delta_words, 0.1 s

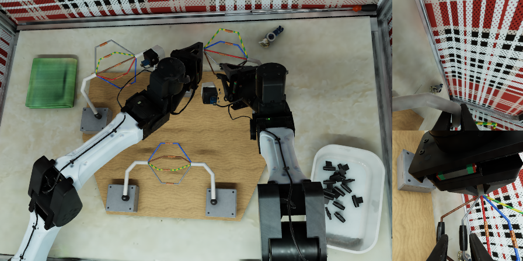R -39 804 369, -58 41 71, 20 -77 61, 25. L -106 788 431, 37 35 86, 11 -94 33, 10. Camera 942, -14 95 26, 99 14 0

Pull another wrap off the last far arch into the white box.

R right 1 down 5 away 14 tipaway 1 cw 1 open 1 L up 3 tipaway 0 close 10
